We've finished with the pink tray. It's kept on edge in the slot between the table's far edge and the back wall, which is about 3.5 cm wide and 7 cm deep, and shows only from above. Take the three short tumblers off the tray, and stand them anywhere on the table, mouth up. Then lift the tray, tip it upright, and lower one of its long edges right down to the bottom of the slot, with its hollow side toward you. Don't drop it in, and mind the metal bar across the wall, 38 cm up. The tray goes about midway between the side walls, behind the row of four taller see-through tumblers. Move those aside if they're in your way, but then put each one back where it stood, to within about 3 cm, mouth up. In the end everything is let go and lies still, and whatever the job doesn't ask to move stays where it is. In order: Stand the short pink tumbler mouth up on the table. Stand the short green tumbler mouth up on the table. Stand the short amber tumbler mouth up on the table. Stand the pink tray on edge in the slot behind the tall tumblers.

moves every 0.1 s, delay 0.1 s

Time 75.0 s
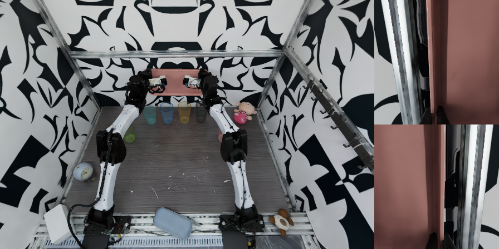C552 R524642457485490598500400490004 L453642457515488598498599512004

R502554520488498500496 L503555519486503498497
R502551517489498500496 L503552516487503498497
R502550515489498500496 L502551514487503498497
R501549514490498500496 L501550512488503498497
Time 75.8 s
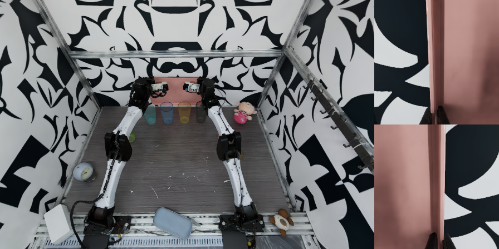C552 R524661465485505599501400506004 L453660465515503599498600497004

R502541507493498500496 L502543506491503497497
R502541507493498500496 L502543506491503497497
R502544508493498500496 L502545506491503497497
R502545508494498500496 L502547506491503497497
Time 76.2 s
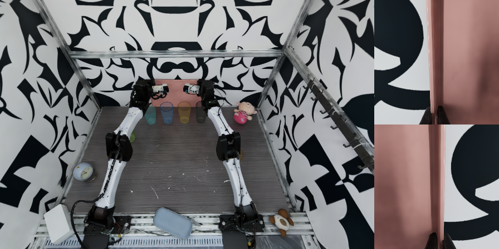C552 R524665465485508599501400509004 L453665465515506599498600494004

R502541507494498500496 L502542506492503498497
R502536506495498500496 L502537505493503497497
R502532505496498500496 L501533504494503497497
R501529505496498500496 L501530503494503498497
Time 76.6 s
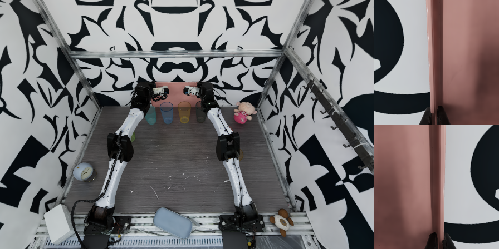C552 R524671466485511598501401511004 L453670466515509599498600491004

R501528504496498500496 L501529503494503498497
R501527504496498500496 L501528503494503497497
R501527504496498500496 L501528503494503498497
R501527504496498500496 L501528503494503498497
R501525504496498500496 L501526502495503498497
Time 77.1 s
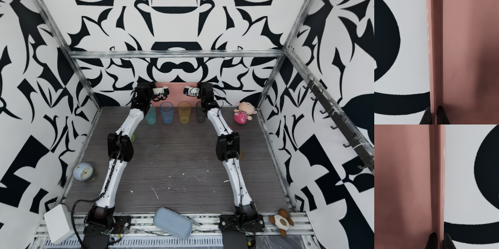C552 R524672467485512598500401512004 L453672467515510598498600491004

R501519503497498500496 L501520501495502498497
R501511501 L501511500497502498497
R502503500 L501504499
R502500500 L501501499
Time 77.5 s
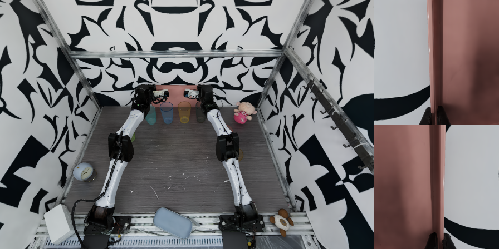C552 R524678467483514598500401514004 L453678467516513598499599487004

R503500500 L502500499
R503500500 L502500498
R503500500 L502500498
R503500500 L502500498
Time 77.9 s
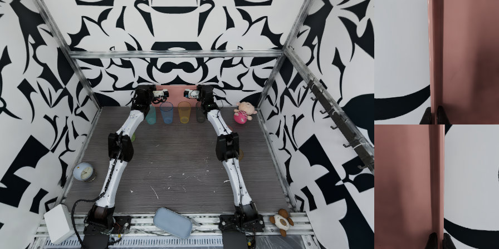C552 R524678467482514597500401514004 L453678467517512598499599488004

R503500500 L502500499
R503500500 L502500499
R503500500 L502500499
R502500500 L502500499
R502500500
R502500500
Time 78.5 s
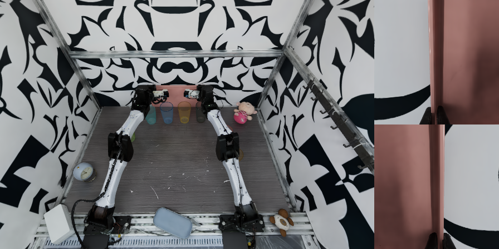C552 R524678467482514597500401514004 L453678467517512598500599488004

R502500500
R502500500
R502500500
R502500500
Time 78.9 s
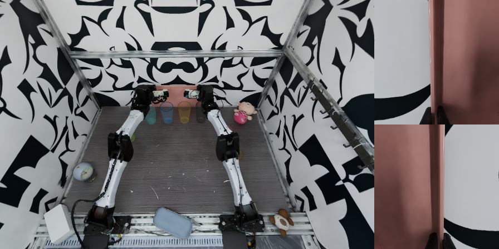C552 R524678467482514597500401514004 L453678467517513598500599487004

R502498500500502500540 L501498500500500500540
R502497500501502500540 L501496500501500500540
R503491501504502502540 L497490502504498499540
R506481503508504505520 L482478507510492498521
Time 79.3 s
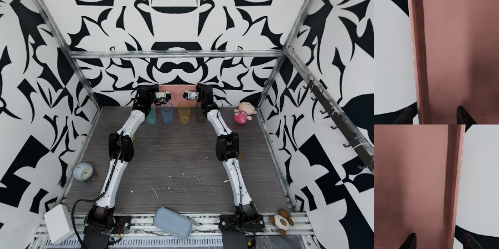C552 R522680467480518596495402517045 L460681465526519595496598481045

R509478505510504506512 L470472511514489497513
R510474506513505507500 L466469513516487497500
R510473506514505508500 L464468514518487496500
R511474507514505508500 L464470514518486496500
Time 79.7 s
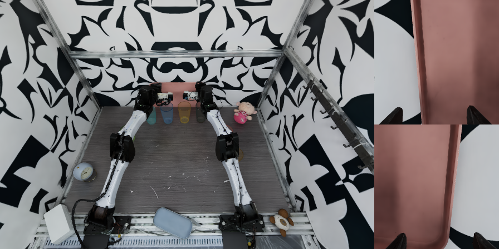C552 R522679467479515597492401514061 L463680464529517594495599484062

R511480506512505508500 L464474513516486496500
R511485505509505508500 L464480512513486496500
R511488505508505509500 L463485512511486496500
R512492505506505508500 L463487512510486496500
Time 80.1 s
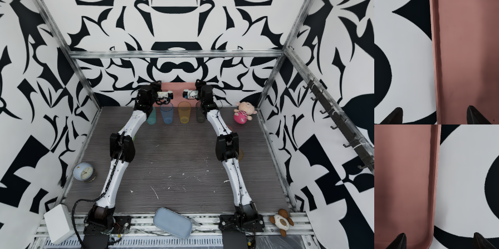C552 R521675467479509597492401508061 L463676465529510595495599491062

R511493505506505508500 L462489512509486496500
R512494505505506508500 L463489512509486496500
R511495505505505508500 L468491510508487496500
R510499504503505507500 L470493509507488496500
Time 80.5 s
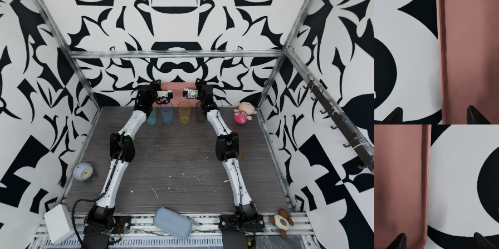C552 R521673467479506598495400505061 L462674466528507596496600493062

R507500503502504505500 L477493507505491496500
R504501502501502503500 L487493504504494497500
R503501501 L497495501503497498500
L502492499
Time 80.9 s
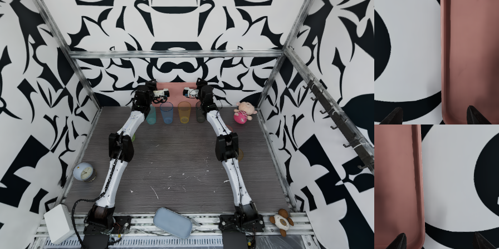C552 R523673468482503598500400503061 L455675468519504598499600496062

L503490498
R501498500 L503493499
R501498500 L502496499
R501498500 L502496499
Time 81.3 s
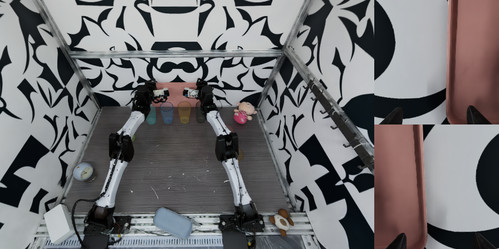C552 R523673468482502598501400502061 L454674468518501598500600499062

R501498500 L502496499
R501498500 L502497499
L501497499
L501497499
R499498500 L501497499
R499498499 L502497499
L501497499
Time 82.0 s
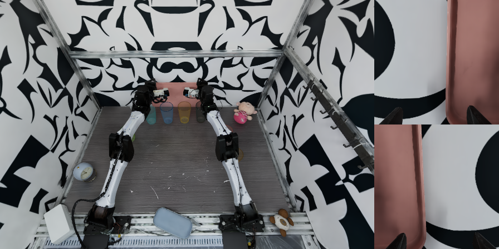C552 R523673468482502598501400502061 L454674468518502598500600498062

R499502500 L501496499
R499503500 L501495499
R499502500 L500495499
R499502500 L500495499
R500502500 L500495499
R500497496496500500500 L500491496497500500500
R500493493492500500500 L500487492492500500500
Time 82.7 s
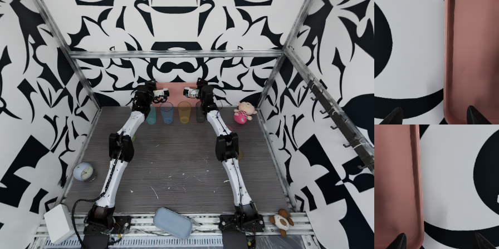C552 R523673468482502598500400502061 L454674468518503598500600497062

R500485485486500500500 L501480485487500500500
R500465477485500501500 L501473478484500499500
R500451468485501502500 L501473471482500499500
R500447463485501503500 L503480467480500499500
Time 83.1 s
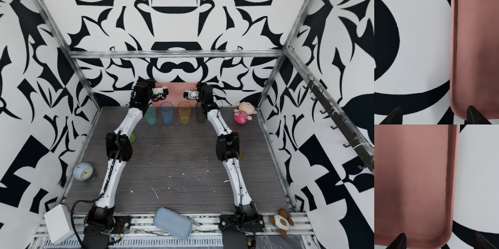C552 R524678466482520596497402519061 L453669465518514597499599486062

R501458449484501503500 L504495453479500499500
R498473437483501502500 L504510442477500500500
R496485429485501502500 L504518435480500500500
R493478431493501503500 L504504438488499499500
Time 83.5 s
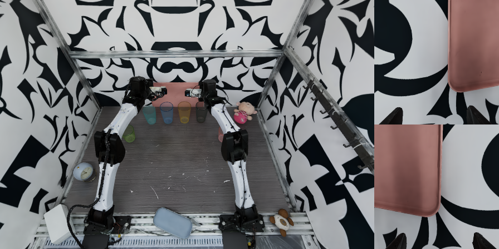C552 R526671451483538591497408538061 L453664449518533592498594466062

R494475445498501504500 L502502450494499499500
R496474458502501504500 L501501463497498499500
R498473478504502504500 L499503482
R499477489505502503500 L499505495
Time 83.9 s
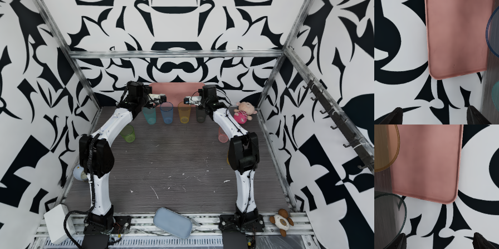C552 R525670433483546587497411546061 L454663432520542589498591458062

R497478495505501503500 L499506501
R496480495505501503500 L499506502
R496480495504501503500 L500507502
R496479495504501503500 L500506501
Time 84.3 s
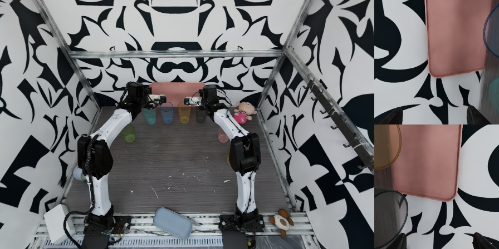C552 R525670432483546587497411546061 L454662431519542589498591458062

R497479496504500503500 L500506501
R498482497504500502500 L501504501
R500490499 L501502501
hold
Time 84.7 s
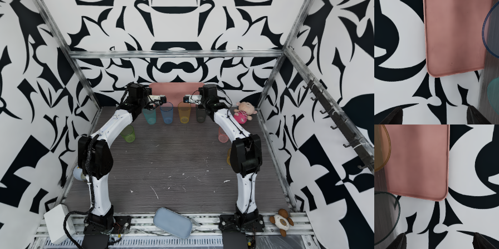C552 R524664431483542589500409542061 L454664431518541589499591458062

R500507500 L501502501
R500507500 L500503500
R499505501 L500503500
R499503501 L500503500
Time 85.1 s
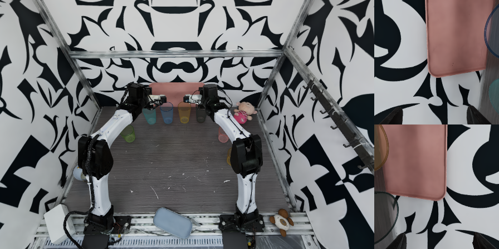C552 R524664431483541589500409542061 L454663431518541590499591459062

R500503501 L500503500
R500503501 L500503500
R500503501 L500503500
R500503501 L500503500
R500503501 L500502500
R500503501
R500502501
R500502501
R500502501
R500502501
R500502501
R500502501
R500502501
R500502501
R500502501
R500502501
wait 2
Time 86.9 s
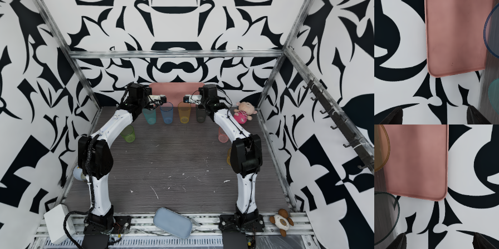C552 R524664431483542589500410543061 L454663431518541589499591459062

hold
hold
hold
hold
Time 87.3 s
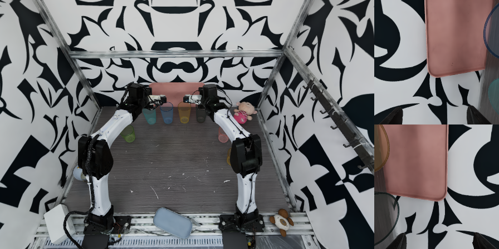C552 R524664431483542589500409542061 L454663431518541589499591459062

done
